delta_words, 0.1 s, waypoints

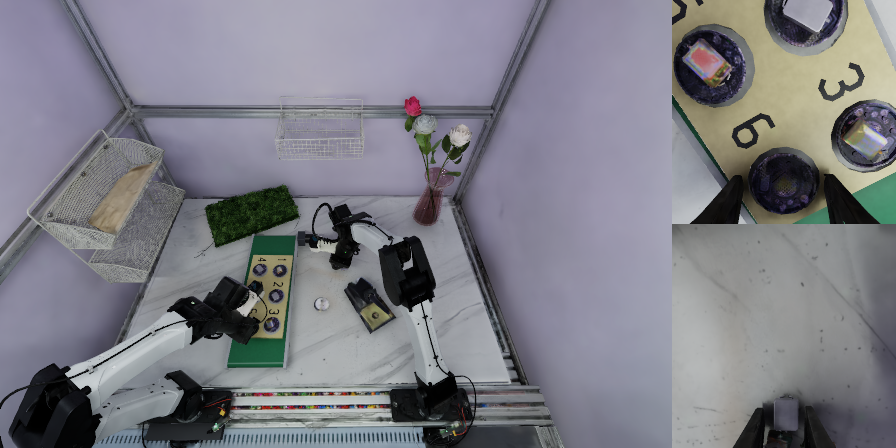R 3 881 550, -28 96 5, 24 1 97, 27. L -248 833 318, 17 94 29, 86 1 -51, 57. Camera 897, 0 77 63, 100 0 0

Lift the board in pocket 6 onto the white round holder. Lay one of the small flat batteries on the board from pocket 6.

R left 1 tipaway 0 L left 1 away 1 tipaway 0 open 1
